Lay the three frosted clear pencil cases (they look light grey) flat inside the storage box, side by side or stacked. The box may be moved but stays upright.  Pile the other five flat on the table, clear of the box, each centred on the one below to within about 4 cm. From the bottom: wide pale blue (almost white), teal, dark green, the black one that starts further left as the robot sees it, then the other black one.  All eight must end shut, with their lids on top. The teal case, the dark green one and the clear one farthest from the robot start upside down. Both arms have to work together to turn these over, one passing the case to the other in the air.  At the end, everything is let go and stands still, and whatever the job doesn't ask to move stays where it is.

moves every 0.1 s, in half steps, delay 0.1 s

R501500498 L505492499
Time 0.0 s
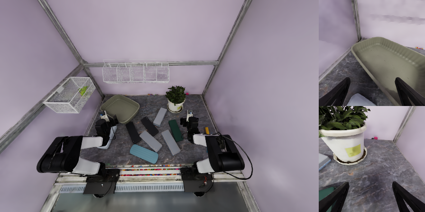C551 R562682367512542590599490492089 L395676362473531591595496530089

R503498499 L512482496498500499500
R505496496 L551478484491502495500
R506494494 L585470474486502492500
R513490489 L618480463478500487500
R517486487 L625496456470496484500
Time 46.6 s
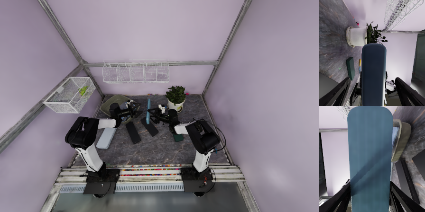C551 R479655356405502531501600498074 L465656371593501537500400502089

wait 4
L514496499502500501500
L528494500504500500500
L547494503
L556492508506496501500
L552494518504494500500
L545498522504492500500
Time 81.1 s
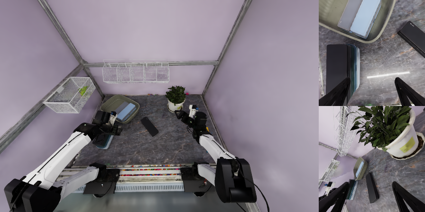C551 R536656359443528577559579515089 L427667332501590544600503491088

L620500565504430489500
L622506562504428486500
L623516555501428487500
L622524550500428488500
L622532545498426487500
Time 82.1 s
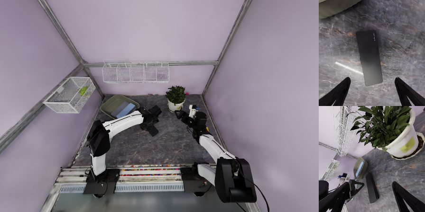C551 R536656359443528577559579515089 L484681349494594533583486554088

L489526503500476507500
L485512505502484508500
L486506508503490511500
L487506506503492511500
L486506508503494511500
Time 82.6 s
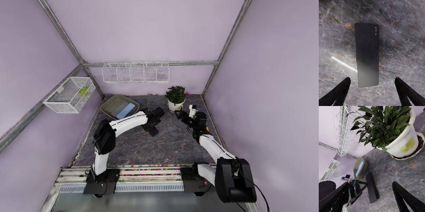C551 R536656359443528577559579515089 L484683348493594532578485561088

L484510507502494513500
L485510505503494511500
L489506503502496508500
L492502502
hold
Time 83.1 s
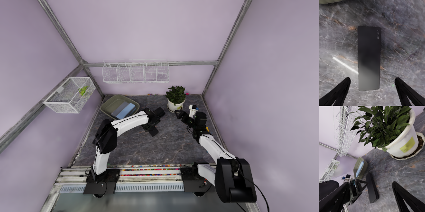C551 R536656359443528577559579515089 L482684349487594533577488563088

hold
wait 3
L502516497496502502500
L503532495495502504500
L501554494490502508500
L502568492488502512500
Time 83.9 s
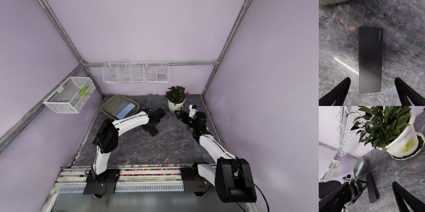C551 R536656359443528577559579515089 L482687349484594531577492563088

L503568495489502510500
L505558496490502508500
L505536499495502504500
L509518501
L507506500
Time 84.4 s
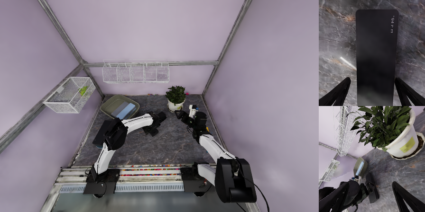C551 R536656359443528577559579515089 L481699348477594525577502564088

L507502500
L507502500
L507502500
L505502499
L505502499
L505502499
